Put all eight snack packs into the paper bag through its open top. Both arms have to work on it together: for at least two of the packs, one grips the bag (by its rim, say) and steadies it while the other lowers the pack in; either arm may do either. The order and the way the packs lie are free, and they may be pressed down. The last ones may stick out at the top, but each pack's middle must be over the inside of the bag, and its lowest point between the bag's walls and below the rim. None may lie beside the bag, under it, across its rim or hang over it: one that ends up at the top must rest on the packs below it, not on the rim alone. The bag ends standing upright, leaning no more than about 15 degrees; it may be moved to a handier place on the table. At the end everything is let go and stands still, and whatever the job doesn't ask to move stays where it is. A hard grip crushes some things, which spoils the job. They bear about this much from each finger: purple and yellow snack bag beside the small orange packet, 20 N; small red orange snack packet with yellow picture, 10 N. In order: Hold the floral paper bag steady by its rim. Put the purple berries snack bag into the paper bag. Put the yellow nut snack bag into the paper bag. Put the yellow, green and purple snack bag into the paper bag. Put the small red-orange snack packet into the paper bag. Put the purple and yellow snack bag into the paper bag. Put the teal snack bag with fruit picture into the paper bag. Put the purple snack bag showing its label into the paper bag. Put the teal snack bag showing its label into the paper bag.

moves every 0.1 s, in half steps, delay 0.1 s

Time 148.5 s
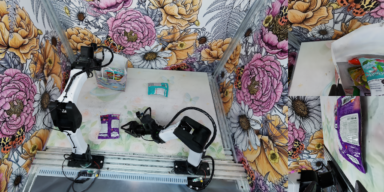C556 R479726342408535516535594496049 L434678431495563578599515494003

R498516500494508502500
R500512502498508500500
R500510504500506500500
R500512504
R502512504
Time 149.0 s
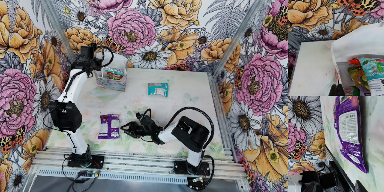C556 R479726342408534517533594492049 L434678431495563578599515494003

R502512502
R502508502
R500504500
hold
hold
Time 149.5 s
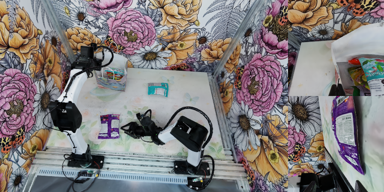C556 R479728342408535519534594491049 L434678431495563578599515494003

hold
R494524500
R488546503
R482558503
R476546506
